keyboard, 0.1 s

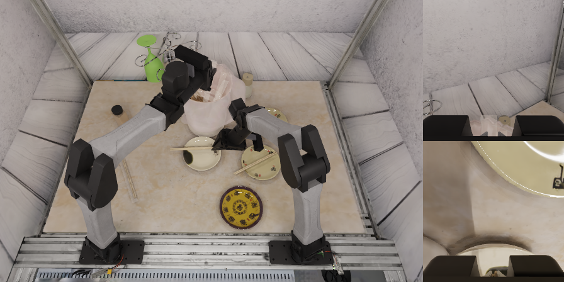R 8 816 447, -41 91 -3, 7 -1 -100, 6. L 2 565 600, 54 2 84, 84 1 -54, 12. Camera 866, 0 86 51, 100 0 0

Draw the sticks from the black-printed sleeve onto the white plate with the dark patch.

R> x2 L> r1 x4
